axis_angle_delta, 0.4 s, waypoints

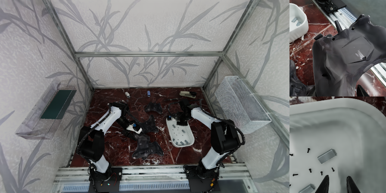R 332 -209 50, 13 17 -98, 99 -5 12, 23. L 189 105 165, -46 -64 -62, -83 56 3, 51. Camera -82 64 912, 62 -2 -79, -2 -100 0

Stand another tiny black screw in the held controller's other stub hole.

right position: -2.5 -0.4 -2.4; rotation: -0.27 0.96 -0.09 6.1; gripper: 2.4
left position: 0.0 0.0 0.0; gripper: 1.2
